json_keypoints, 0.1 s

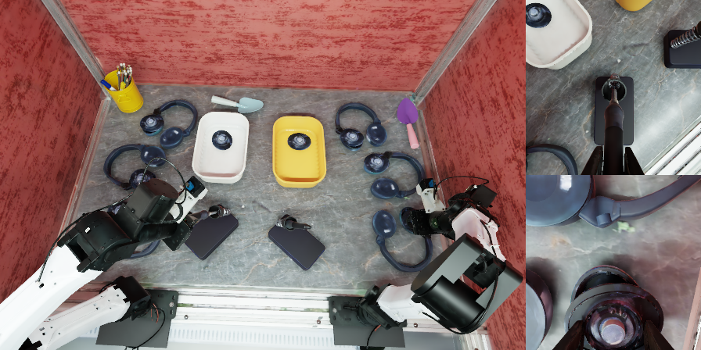R 248 -471 42, 32 4 -95, 15 -99 0, 43. L 180 151 213, 41 -34 -85, -65 -76 -1, 16. Camera -26 -18 901, 43 0 -90, 3 -100 1
{"right": {"points": [210.5, -476.2, 156.2, 243.7, -439.7, 42.3, 253.1, -502.3, 42.6]}, "left": {"points": [130.5, 191.8, 314.4, 167.9, 137.5, 212.5, 191.2, 164.6, 212.9]}}

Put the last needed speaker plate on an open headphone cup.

{"right": {"points": [214.2, -475.7, 152.6, 247.6, -447.1, 38.7, 254.3, -491.6, 38.4]}, "left": {"points": [138.0, 185.2, 305.0, 179.8, 137.8, 202.5, 192.7, 153.1, 202.7]}}
